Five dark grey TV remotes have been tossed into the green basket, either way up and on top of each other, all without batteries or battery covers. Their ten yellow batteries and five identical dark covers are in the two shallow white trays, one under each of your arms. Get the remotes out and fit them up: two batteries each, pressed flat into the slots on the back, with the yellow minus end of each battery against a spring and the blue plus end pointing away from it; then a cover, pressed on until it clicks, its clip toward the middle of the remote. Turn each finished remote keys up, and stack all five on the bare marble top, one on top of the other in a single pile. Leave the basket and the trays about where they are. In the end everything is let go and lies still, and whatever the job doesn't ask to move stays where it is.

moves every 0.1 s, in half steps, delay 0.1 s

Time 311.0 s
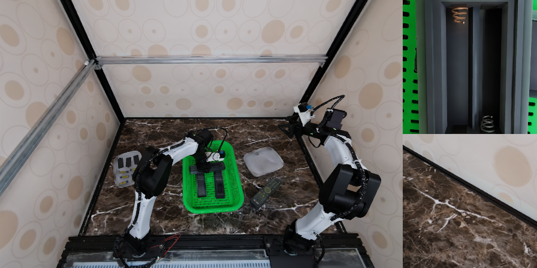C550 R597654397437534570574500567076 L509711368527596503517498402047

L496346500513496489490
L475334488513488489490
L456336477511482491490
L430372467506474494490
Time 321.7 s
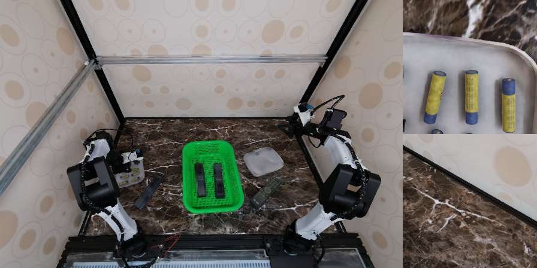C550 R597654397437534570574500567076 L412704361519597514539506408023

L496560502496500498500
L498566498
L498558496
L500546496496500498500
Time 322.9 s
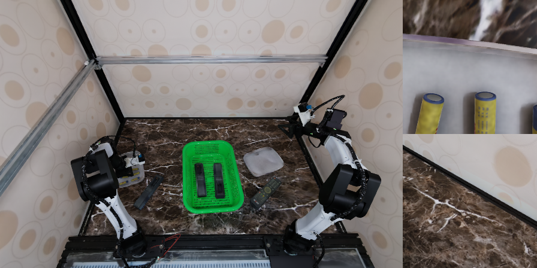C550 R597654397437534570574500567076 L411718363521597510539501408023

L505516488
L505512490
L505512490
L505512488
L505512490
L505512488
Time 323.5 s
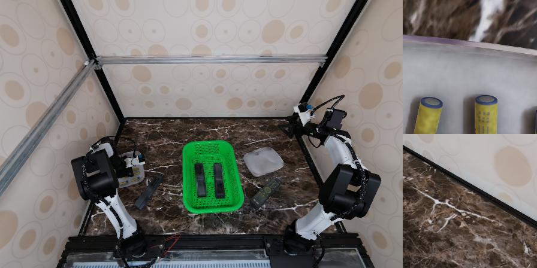C550 R597654397437534570574500567076 L411719363521597510539501408023

L505508490
L502504494
hold
hold
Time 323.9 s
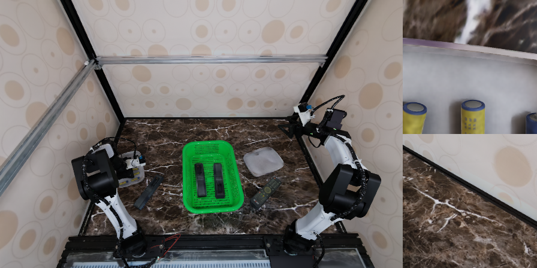C550 R597654397437534570574500567076 L411720362522597509539499408023

hold
L500502500
L500504500
L500504500
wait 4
L500504500
L500506500
L500506498
L500506498
L500504500
L500504498
L500504498
L500504500
L500504500
L500504498
L500502498
L500500498
L500500498498500500477
L500500500498500500477
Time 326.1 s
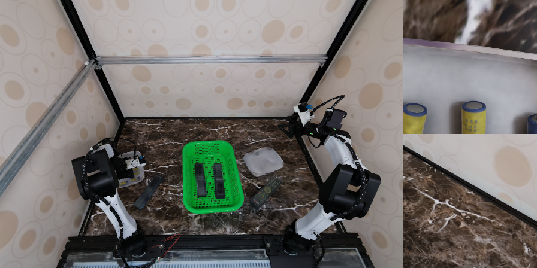C550 R597654397437534570574500567076 L411720362522597510539500408009

L500502496496500500491
L500502496496500500492
L500502496496500500492
L500500496
L500500496
L500500496
L500500496
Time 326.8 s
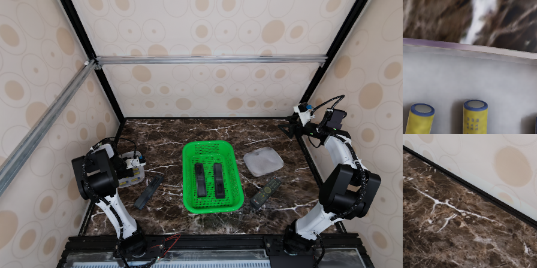C550 R597654397437534570574500567076 L411720362522597509539500408009

L500500496
L500500496
L500500496
L500500496
L500500496
L500500496
L500500496
L500500496
L498500496
hold
L500488498
L500478498
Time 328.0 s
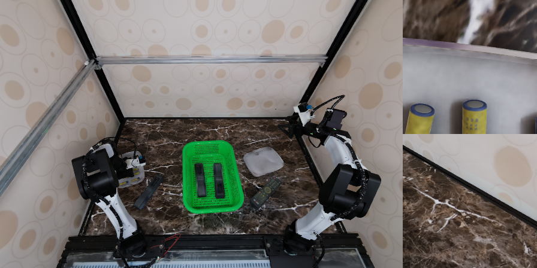C550 R597654397437534570574500567076 L411720361522597508539499408009

L500472500
L497468508
L495452518510500501492
L494440526514498503492
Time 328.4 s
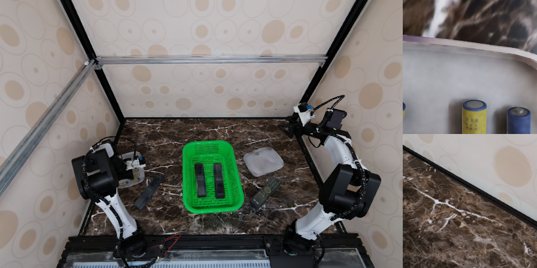C550 R597654397437534570574500567076 L412719358523597501539492408009

L496424526516498503492
L498412524516496503492
L509410517514490507492
L519416511509482509492
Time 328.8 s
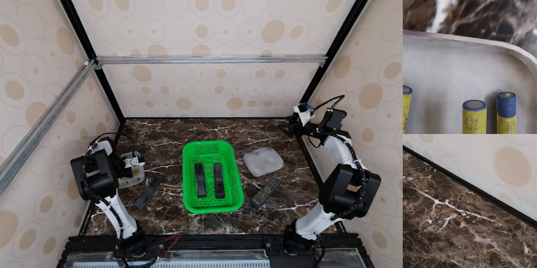C550 R597654397437534570574500567076 L412713358523597501540492409009

L538434499501472510492
L549448494495464512492
L555460484493456516492
L558468478493450518492
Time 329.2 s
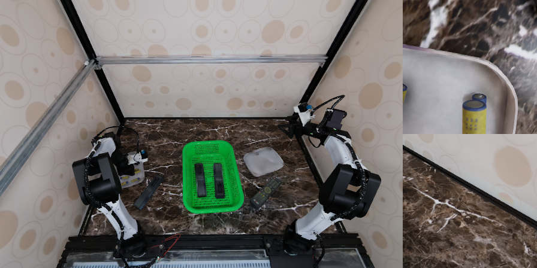C550 R597654397437534570574500567076 L419707356517599497551489415009

L558472476494446522492
L556472480498444522492
L553472482504442524492
L549474486506444525492
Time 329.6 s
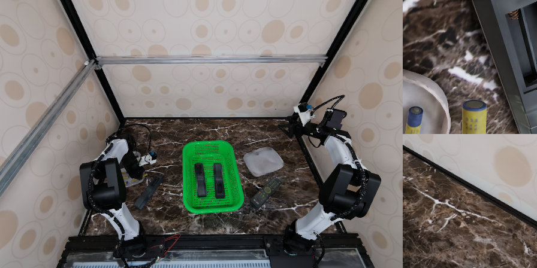C550 R597654397437534570574500567076 L430706349507599490568488428009

L534476497511454519492
L528484502513460515492
L524490502515464513492
L524492502515468511492
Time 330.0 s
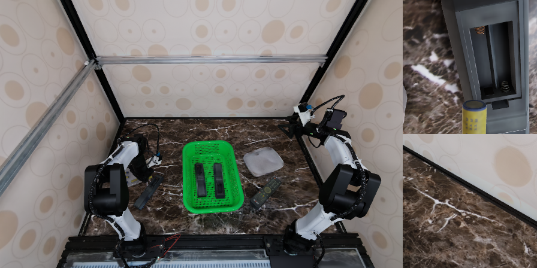C550 R597654397437534570574500567076 L435706345498599487581494441009

L521494512519474509492
L514496521522478506492
L510498525522482504492
L510496527522486504492
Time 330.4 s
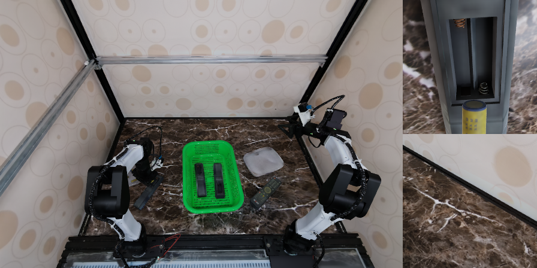C550 R597654397437534570574500567076 L438708342495599485586497449009

L510498531522490502492
L508500531522494500492
L506500531522494500492
L506496531520496499492
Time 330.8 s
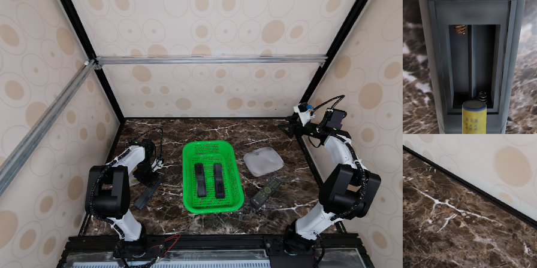C550 R597654397437534570574500567076 L438710342494599486587499451009

L506490532520496499492
L506488531520498497492
L506488531520498497492
L506488531518498497492
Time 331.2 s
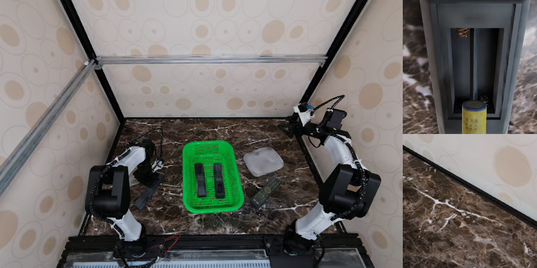C550 R597654397437534570574500567076 L438710342493599487587500452009

L506488527516498497492
L505490518512498499492
L503492512508500499492
L502496506
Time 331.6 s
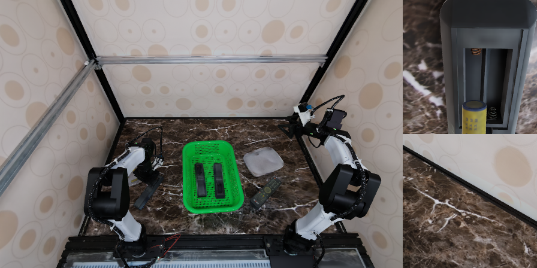C550 R597654397437534570574500567076 L439709345493600494588503452009

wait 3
L502504498
L504506498
L506508500
L508510499496502500492
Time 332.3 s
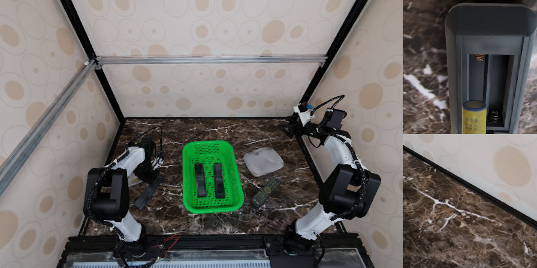C550 R597654397437534570574500567076 L439708346493600495588504452009

L506510496
L504510496
L502514496
L502518496494498500492
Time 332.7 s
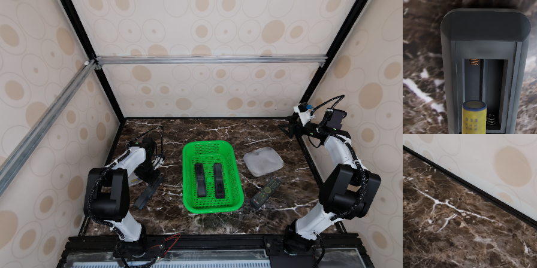C550 R597654397437534570574500567076 L440708346493600496587504451009

L502526496492498499492
L502532496488500499492
L502530494488500499492
L500530496490500499492
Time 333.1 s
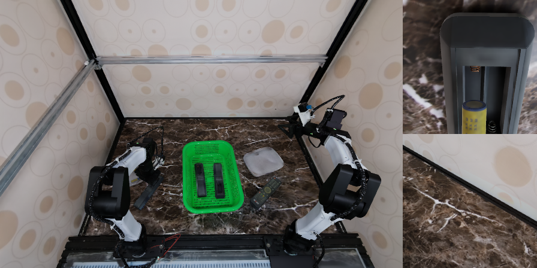C550 R597654397437534570574500567076 L440711346493600493588503452009

L500526498492500499492
L502524498492500499492
L502522500494500500492
L504518504
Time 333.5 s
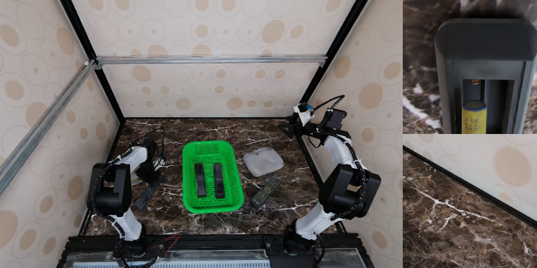C550 R597654397437534570574500567076 L440713347493599492588502452009

L504516504498500500492
L504514504
L504512502
L502512500
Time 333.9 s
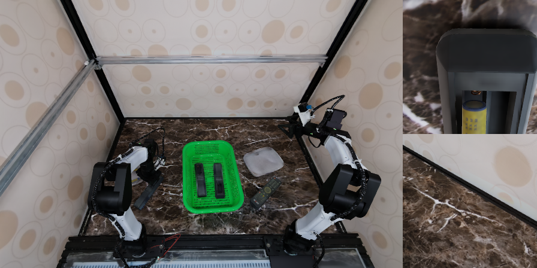C550 R597654397437534570574500567076 L440713348493600493587503452009

L502512498
L502512498
L502510500
L502506500
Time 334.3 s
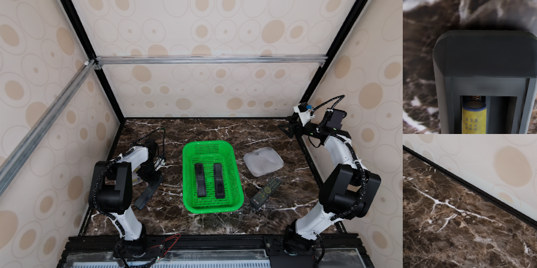C550 R597654397437534570574500567076 L440715347493599491587502452009

hold
hold
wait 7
L500498502502500498514
L500498502502500498507
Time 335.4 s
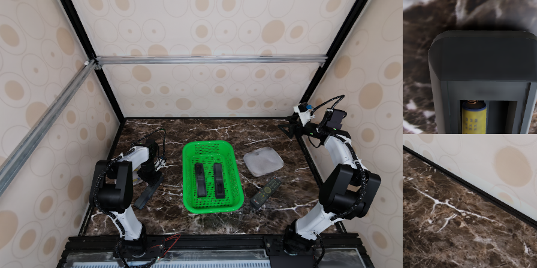C550 R597654397437534570574500567076 L440715347493599491588501452010

L500498502502500498505
hold
hold
hold
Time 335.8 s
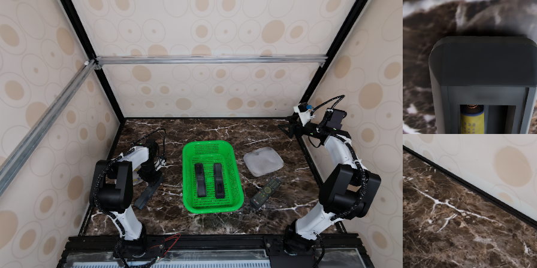C550 R597654397437534570574500567076 L441715348494599491588501452017

hold
L500482496
L498468494498500502500
L498468494508500495500
L498472496519500489500
L499482492527500484500
L499492492531500482500
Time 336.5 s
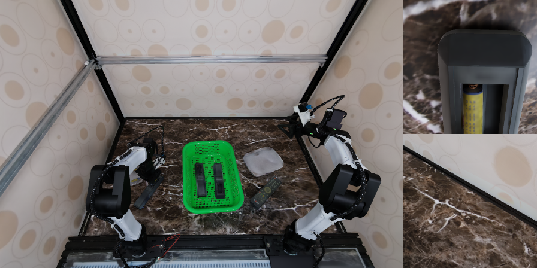C550 R597654397437534570574500567076 L440710347498600499588502453017

L500498500536502481500
L503498508540504481500
L503496512541506483500
L505494516543508483500
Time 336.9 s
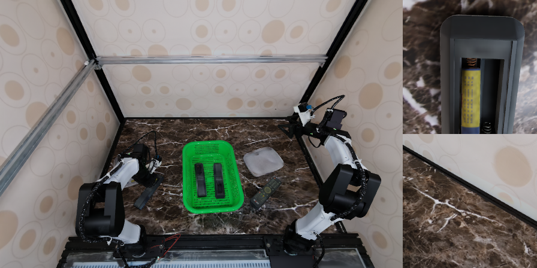C550 R597654397437534570574500567076 L440710345507599516589501454017

L505500516531508488500
L505506518519506493500
L505514518508506497491
L503522510500504498491
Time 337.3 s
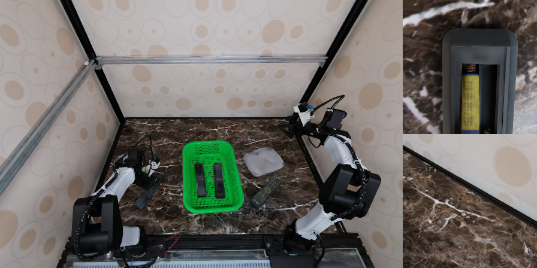C550 R597654397437534570574500567076 L440709346511596527588503453012

L504530502494502498500
L502532500494502498500
L502526500
L502522500496502498500
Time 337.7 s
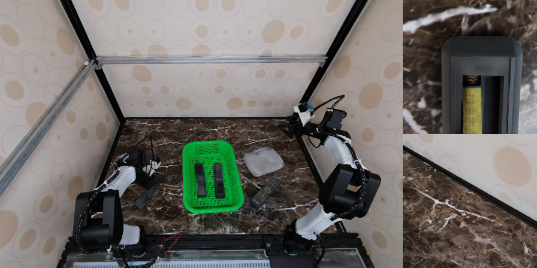C550 R597654397437534570574500567076 L440712347512596525588501452006

L503526492492502497500
L503532488488502499500
L503532488488502499500
L505536486486502499500
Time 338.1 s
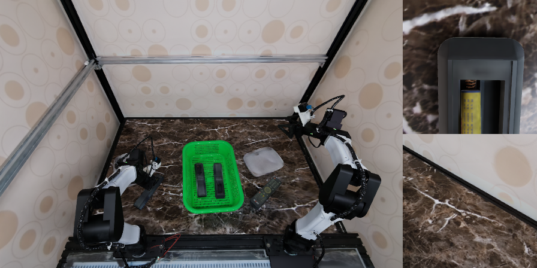C550 R597654397437534570574500567076 L440714347512596523588500452006

L505540484484502499500
L505538484486502499500
L505526492492502497500
L506524496494502498500
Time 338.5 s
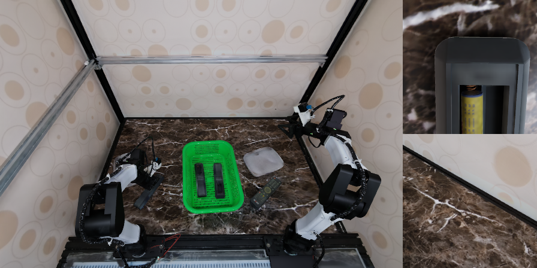C550 R597654397437534570574500567076 L440716347513597521588499452006

L506522496494502498500
L508522503498502496500
L510518507500502496500
L509518509
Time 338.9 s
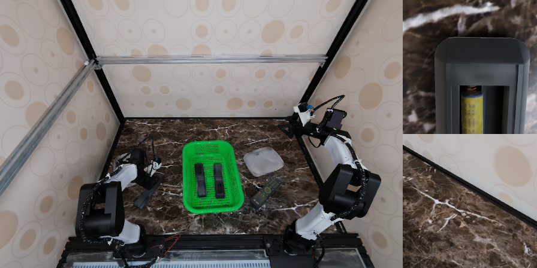C550 R597654397437534570574500567076 L441716348513597521588498452006

L508518505
L506516500
L506516498
L506516498
L506516498
L506516498
L506516498
L504516498
L504516498
L504516498
L504506498500502500500
L502496498
L502488498502500502500
L500478498504498502500
L500472500
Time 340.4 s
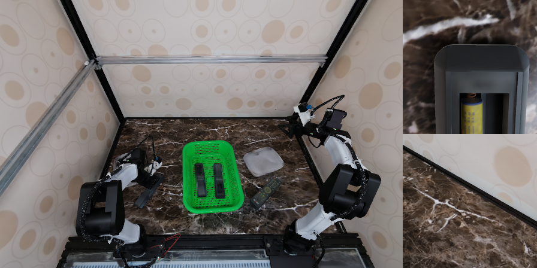C550 R597654397437534570574500567076 L441716349514597522587498451006

L498468502
L496458502
L496448504502500504500
L490442505501504508500
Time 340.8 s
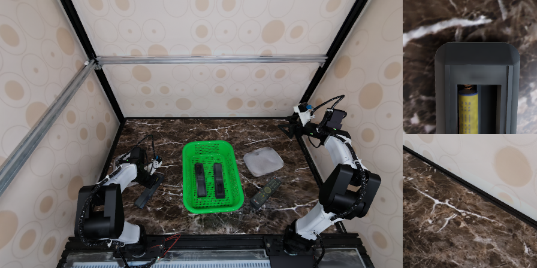C550 R597654397437534570574500567076 L441711349514596522587499451006

L482440505499508512500
L470454504493516520516
L458464503488524527516
L450476502484532533509
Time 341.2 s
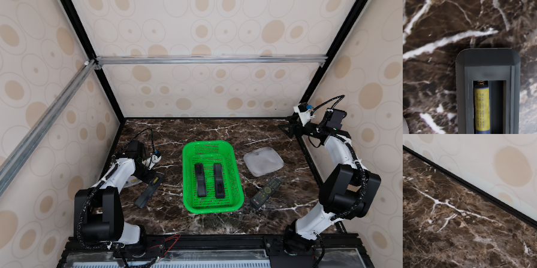C550 R597654397437534570574500567076 L439703352510597522584504446021

L442488500477536534500
L438490499475538536500
L436490501473540536500
L436488501471542534500
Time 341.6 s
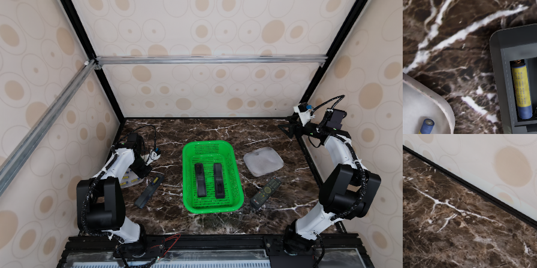C550 R597654397437534570574500567076 L432701355498599513572510432021

L436486499472542532500
L450490492476532524500
L455494489476530522500
L459498489476528520500
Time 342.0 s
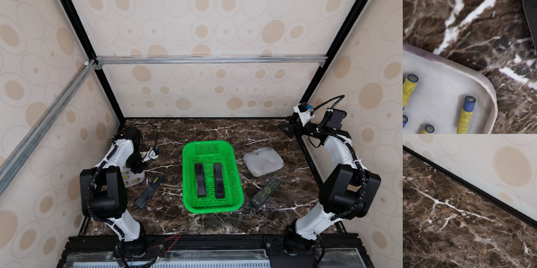C550 R597654397437534570574500567076 L426699357488599505558511420021

L460500493479526518500
L464504493481520515500
L471506492483516513500
L475508492485514511500
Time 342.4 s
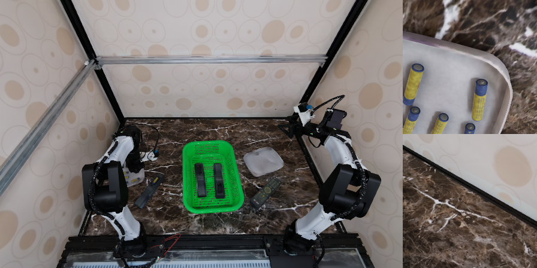C550 R597654397437534570574500567076 L422700358483599499549508413021

L478506492487510509500
L482508493491508507500
L484510493493504508500
L486510493494502506500
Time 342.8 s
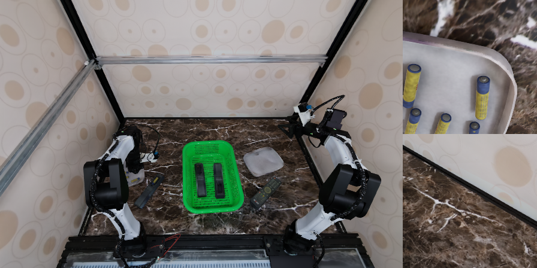C550 R597654397437534570574500567076 L421702358481598497545506411021

L486510493494502506500
L489510491494502504500
L489506491494502504500
L489506489494500504500
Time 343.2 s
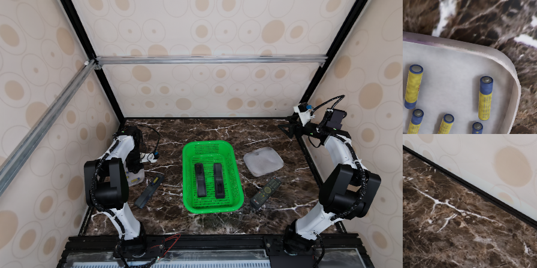C550 R597654397437534570574500567076 L421702358481598497544506411021

L491506489494500504500
L491506489496500504500
L495504492
L497502492
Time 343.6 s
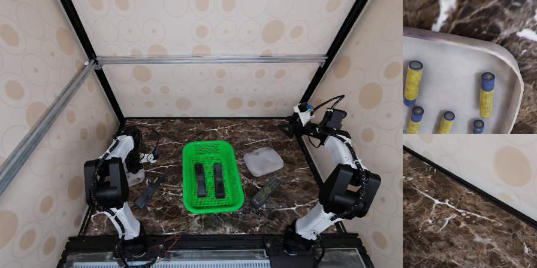C550 R597654397437534570574500567076 L419703358479598496544506410021

L500502494
L500500496
hold
hold
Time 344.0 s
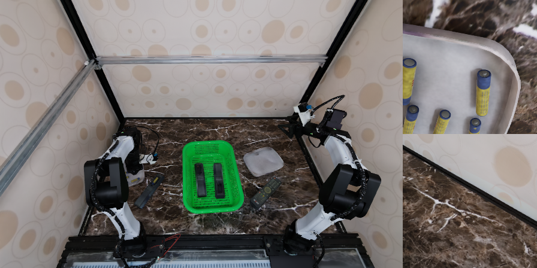C550 R597654397437534570574500567076 L419703357479598495544505410021

hold
L500510498
L500522496
L500544496498500500500
L500552500
L500554506
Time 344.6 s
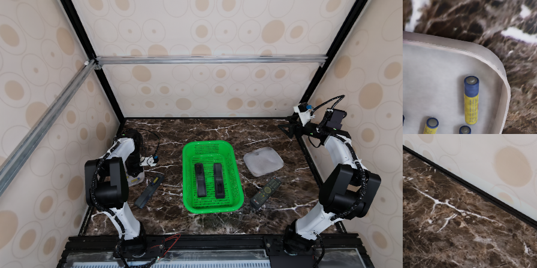C550 R597654397437534570574500567076 L420708355479597493544503410021

L499548510502500500500
L497538514502500500500
L497532516
L497528512500500500500
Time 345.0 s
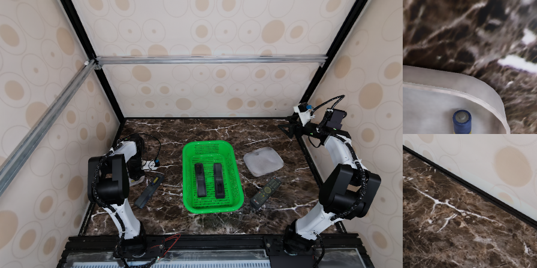C550 R597654397437534570574500567076 L419715354479597491544501410021

L499522508
L499520508
L499518508500500500500
L500520506
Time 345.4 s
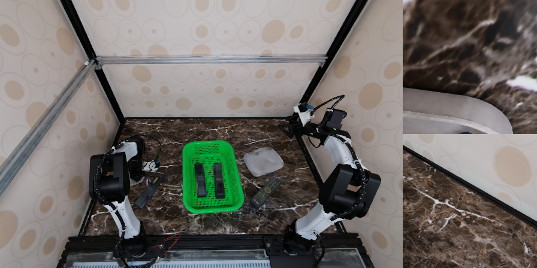C550 R597654397437534570574500567076 L419717355479597491544501410021

L500518504
L500514504498500500500
L500510504
L500508506
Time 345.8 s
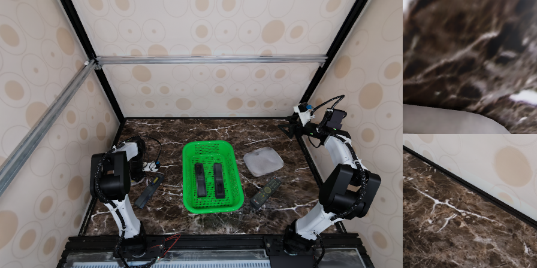C550 R597654397437534570574500567076 L419719355479597489544499410021

L500504506
L499502508
L499502508
L499502508
L499502508
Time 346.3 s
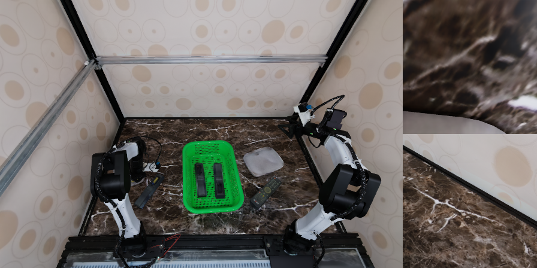C550 R597654397437534570574500567076 L419720354479597488544499410021

L499500508
L499498508
L500496506
L500496506
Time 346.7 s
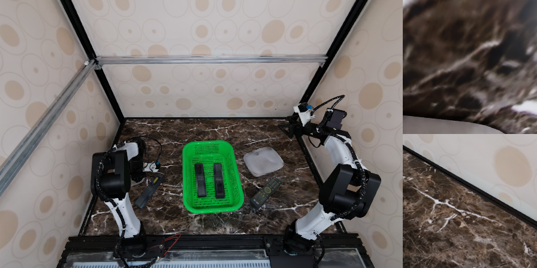C550 R597654397437534570574500567076 L419720355479597489544499410021

hold
hold
hold
hold
L500500500500500500479
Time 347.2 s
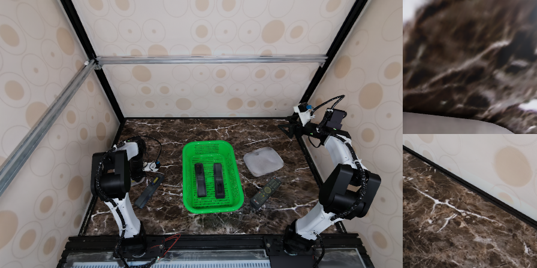C550 R597654397437534570574500567076 L419720355479597489544499410021

L500500500500500500479
L500500500500500500492
L500500500500500500492
L500500500500500500492
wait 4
L500488500
L500476500
L500472498
